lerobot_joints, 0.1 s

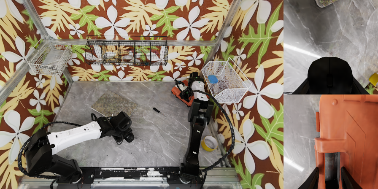R joints -13 140 128 -62 -9 -52, 533 -392 58, 28 8 -96, 63 -77 12, 38. L joints -53 86 59 -38 0 -90, 210 27 98, 24 -33 -91, 54 -74 40, 57. Camera -118 -57 882, 63 -1 -78, 0 -100 1
{"right_j1.pos": -12.5, "right_j2.pos": 140.1, "right_j3.pos": 128.1, "right_j4.pos": -62.0, "right_j5.pos": -8.7, "right_j6.pos": -52.0, "right_grip.pos": 40, "left_j1.pos": -53.1, "left_j2.pos": 86.3, "left_j3.pos": 59.2, "left_j4.pos": -38.4, "left_j5.pos": -0.1, "left_j6.pos": -89.7, "left_grip.pos": 60}

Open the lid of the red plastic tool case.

{"right_j1.pos": -11.7, "right_j2.pos": 137.8, "right_j3.pos": 121.6, "right_j4.pos": -61.2, "right_j5.pos": -6.3, "right_j6.pos": -51.7, "right_grip.pos": 40, "left_j1.pos": -53.1, "left_j2.pos": 86.3, "left_j3.pos": 59.2, "left_j4.pos": -38.4, "left_j5.pos": -0.1, "left_j6.pos": -89.7, "left_grip.pos": 32}
